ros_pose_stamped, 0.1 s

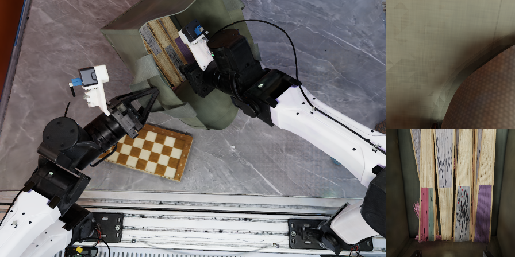R 363 42 181, 56 58 -59, 70 -71 -3, 48. L 253 117 254, 71 -71 -1, -44 -46 77, 18. Camera -2 22 817, 31 2 -95, 3 -100 -1
right_pose: {position: {x: 0.3630, y: 0.0423, z: 0.1812}, orientation: {x: -0.829, y: -0.332, z: -0.412, w: 0.183}}
right_gripper: {position: 0.0481}
left_pose: {position: {x: 0.2534, y: 0.1175, z: 0.2537}, orientation: {x: 0.710, y: 0.034, z: 0.472, w: 0.521}}
left_gripper: {position: 0.0182}

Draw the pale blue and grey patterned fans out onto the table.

right_pose: {position: {x: 0.3766, y: 0.0588, z: 0.1623}, orientation: {x: -0.836, y: -0.334, z: -0.396, w: 0.178}}
right_gripper: {position: 0.0473}
left_pose: {position: {x: 0.2533, y: 0.1165, z: 0.2517}, orientation: {x: 0.714, y: 0.035, z: 0.468, w: 0.520}}
left_gripper: {position: 0.0000}
